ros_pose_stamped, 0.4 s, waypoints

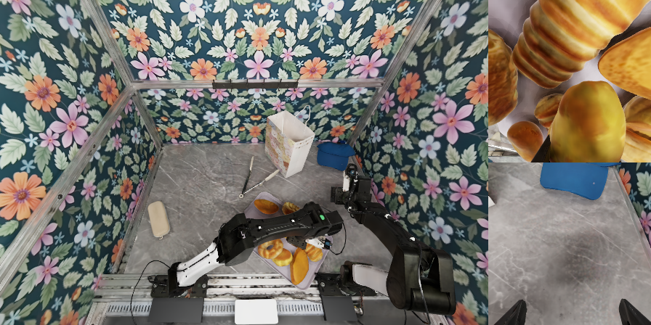R 334 -367 121, 69 -20 -70, -17 -98 12, 79. L 161 -124 89, 22 11 -97, -90 40 -16, 37. Camera -115 62 881, 63 0 -77, -1 -100 -1
right_pose: {position: {x: 0.3345, y: -0.3668, z: 0.1205}, orientation: {x: 0.920, y: -0.055, z: 0.380, w: 0.086}}
right_gripper: {position: 0.0791}
left_pose: {position: {x: 0.1611, y: -0.1242, z: 0.0892}, orientation: {x: -0.549, y: 0.827, z: -0.015, w: 0.123}}
left_gripper: {position: 0.0368}

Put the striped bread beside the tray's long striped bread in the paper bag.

right_pose: {position: {x: 0.3345, y: -0.3669, z: 0.1205}, orientation: {x: 0.919, y: -0.055, z: 0.380, w: 0.086}}
right_gripper: {position: 0.0778}
left_pose: {position: {x: 0.1581, y: -0.1233, z: 0.0997}, orientation: {x: -0.547, y: 0.827, z: -0.008, w: 0.127}}
left_gripper: {position: 0.0336}
